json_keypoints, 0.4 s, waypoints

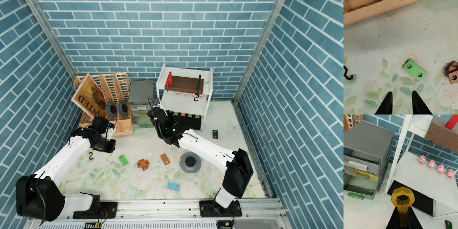R 382 -29 290, 91 5 -41, 18 -94 29, 11. L 271 259 128, 26 -5 -97, -16 -99 1, 28. Camera -128 -60 894, 64 -1 -77, -1 -100 1
{"right": {"points": [272.9, -34.8, 339.8, 379.0, -13.9, 285.6, 384.8, -43.3, 294.6]}, "left": {"points": [240.2, 264.8, 243.5, 267.0, 234.9, 127.9, 274.7, 282.5, 127.4]}}

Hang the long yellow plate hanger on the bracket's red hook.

{"right": {"points": [285.2, -23.2, 386.8, 404.1, -35.0, 370.1, 399.2, -58.8, 370.1]}, "left": {"points": [239.8, 263.8, 242.9, 267.1, 234.6, 127.2, 274.8, 282.7, 127.1]}}
